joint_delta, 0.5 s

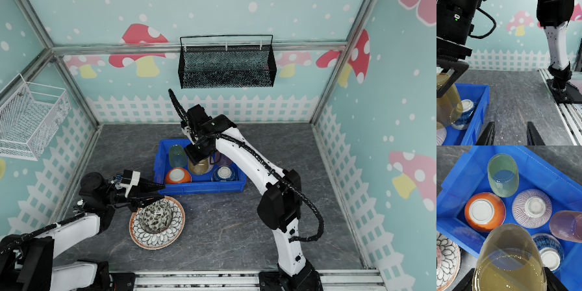R joints 38 117 120 -67 0 0, 379 0 217, 33 27 -90, 62 -78 0, 63. L joints -7 72 21 56 79 -4, 223 111 231, 7 -100 1, -100 -7 -1, 28. Camera -127 -69 884, 64 0 -77, -1 -100 0

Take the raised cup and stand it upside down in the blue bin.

R501504496494502500459 L500500500500501499499
